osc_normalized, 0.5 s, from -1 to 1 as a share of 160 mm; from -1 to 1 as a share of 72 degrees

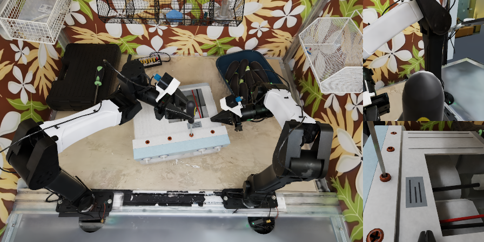R 245 -171 180, -2 93 -37, 100 3 3, 0. L 188 -76 327, -48 -88 0, -88 48 -2, 27. Camera -113 -36 834, 48 -2 -88, -2 -100 1

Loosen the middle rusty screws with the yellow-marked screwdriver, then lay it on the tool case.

[-0.003, 0.002, 0.000, 0.000, 0.000, 0.000, 1.00, 0.004, 0.000, -0.001, -0.003, -0.002, 0.002, 1.00]
